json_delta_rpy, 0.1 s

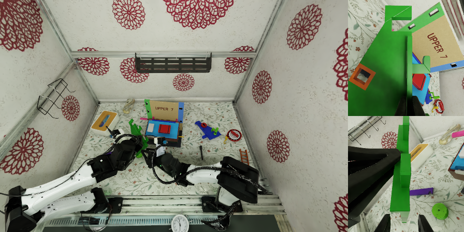R 212 79 188, 61 78 -16, 56 -56 -62, 30. L 261 112 235, 89 -23 -39, 18 -62 76, 6. Camera -130 -64 879, 64 0 -77, -1 -100 0

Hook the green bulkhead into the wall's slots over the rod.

{"right": {"position": {"x": 1.6, "y": 2.5, "z": -0.6}}, "left": {"grip": 0.00}}
